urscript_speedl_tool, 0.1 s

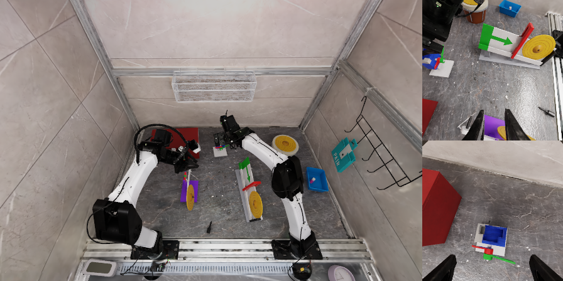R 67 739 632, -21 76 62, 96 3 30, 88. L -75 662 415, 77 62 13, 24 -9 -97, 24. Camera 901, 0 77 64, 100 0 0

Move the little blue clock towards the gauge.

speedl(in_tool([-0.003, -0.006, 0.009, 0.00, 0.04, -0.03]), a=5) # right
rq_move(17) # right
speedl(in_tool([0.000, 0.000, 0.000, 0.00, 0.00, 0.00]), a=5) # left
rq_move(188) # left
